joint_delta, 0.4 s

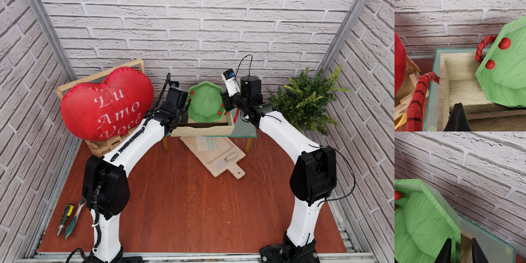R joints 17 110 99 -12 -3 -13, 562 -125 282, 87 31 -39, 40 -90 18, 24. L joints -30 112 105 -30 -20 -15, 511 77 241, 80 -7 -59, -9 -100 1, 0. Camera -129 61 883, 63 -7 -77, -7 -100 4

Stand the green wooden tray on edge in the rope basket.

R503524515518498498501
